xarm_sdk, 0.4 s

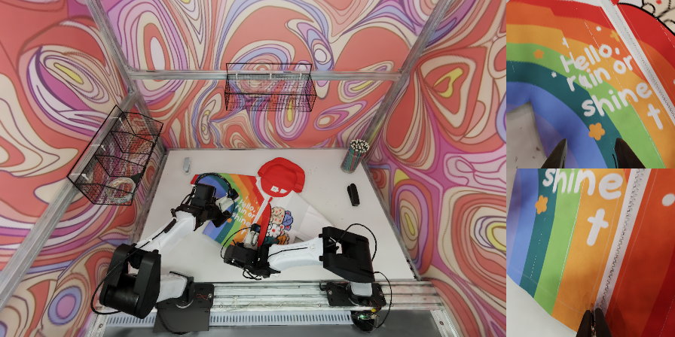R 162 114 29, 55 33 -77, -17 -86 -49, 2. L 291 168 96, 42 -44 -79, -79 -60 -9, 37. Camera -126 66 878, 64 -1 -77, -1 -100 0
right.set_servo_cartesian([162.0, 113.9, 29.1, -147.6, -24.4, -26.1])
right.set_gripper_position(22)
left.set_servo_cartesian([290.8, 167.5, 96.2, -173.5, -37.4, -56.9])
left.set_gripper_position(343)

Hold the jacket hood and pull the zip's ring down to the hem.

right.set_servo_cartesian([164.6, 114.9, 34.0, -146.4, -25.4, -27.1])
right.set_gripper_position(1)
left.set_servo_cartesian([231.0, 155.0, 76.7, -180.9, -35.2, -58.7])
left.set_gripper_position(221)
